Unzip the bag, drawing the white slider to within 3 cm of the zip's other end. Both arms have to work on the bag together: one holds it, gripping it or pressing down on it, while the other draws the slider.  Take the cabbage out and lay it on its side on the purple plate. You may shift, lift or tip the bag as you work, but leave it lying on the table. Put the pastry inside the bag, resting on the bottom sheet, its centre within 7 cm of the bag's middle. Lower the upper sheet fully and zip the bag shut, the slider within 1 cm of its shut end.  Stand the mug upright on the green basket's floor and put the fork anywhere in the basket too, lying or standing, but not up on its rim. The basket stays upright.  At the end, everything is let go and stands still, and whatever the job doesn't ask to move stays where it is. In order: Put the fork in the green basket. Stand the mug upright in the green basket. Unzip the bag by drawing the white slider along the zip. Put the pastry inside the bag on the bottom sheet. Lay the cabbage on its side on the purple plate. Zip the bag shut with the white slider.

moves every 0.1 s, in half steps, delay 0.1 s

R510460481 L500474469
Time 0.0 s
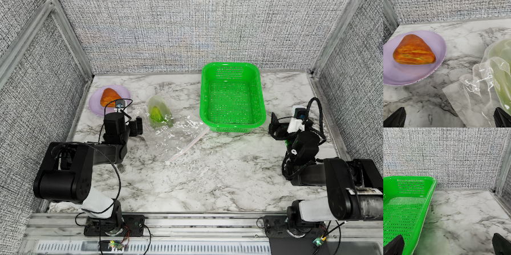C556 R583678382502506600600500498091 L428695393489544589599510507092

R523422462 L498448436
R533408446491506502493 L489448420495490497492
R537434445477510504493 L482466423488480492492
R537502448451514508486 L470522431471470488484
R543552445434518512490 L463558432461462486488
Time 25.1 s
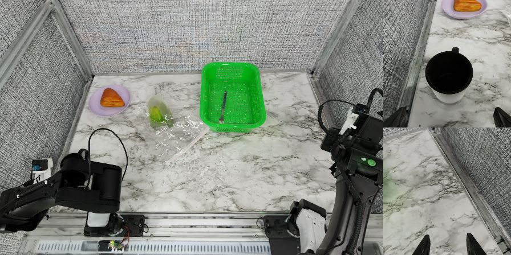C556 R609660345533565569590500457036 L387685325494554584600503505091

L508476509510500494500
L508482506508498493500
L507490505505498496500
L505496503
hold
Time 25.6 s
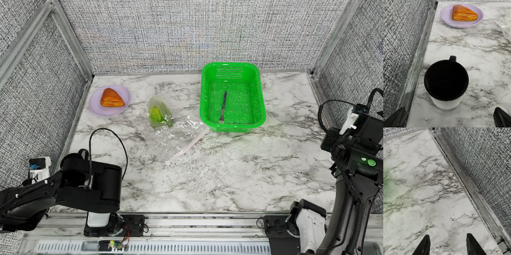C556 R609660345533565569590500457036 L388681326495550587600501505091

hold
hold
L500504500
L500504500
L500504500
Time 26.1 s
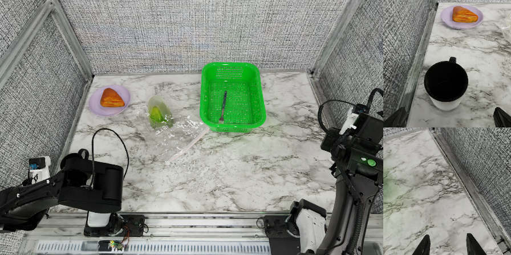C556 R609660345533565569590500457036 L388681326495550587600500506091

L499504498
L499504498
L499504498
L496524520
L490544538
L486554551
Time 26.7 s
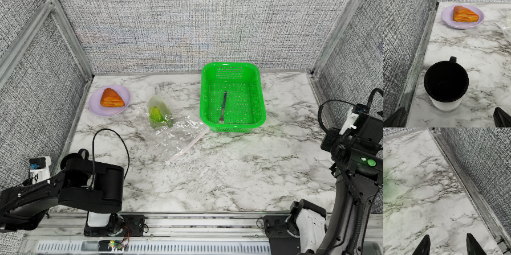C556 R609660345533565569590500457036 L389683328496550587600499505091

L472548550
L464528531500492506500
L462522527498492507500
L465520527497492508500
L477520522497496505500
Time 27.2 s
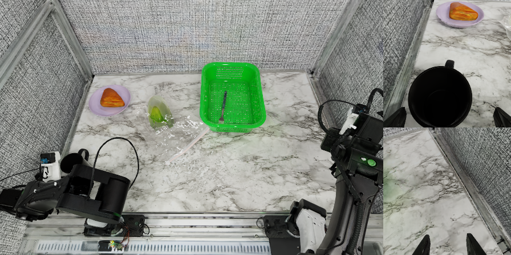C556 R609660345533565569590500457036 L389691336498549587600497504091

L477520520497494505500
L479520518495494504500
L483522520495496504500
L482518516495494504500
L484516511495494504500
